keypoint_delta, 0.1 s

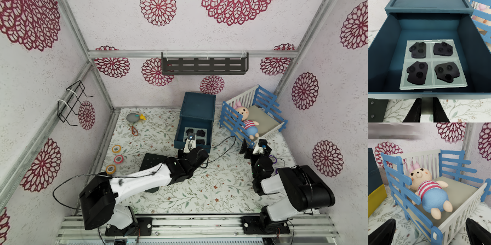R 368 739 478, 14 4 99, 99 1 -14, 94. L 35 694 408, 14 54 83, 99 0 -17, 15. Camera 882, 0 77 64, 100 0 0

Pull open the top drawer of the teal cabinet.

R500500500 L495499492493506498504506497
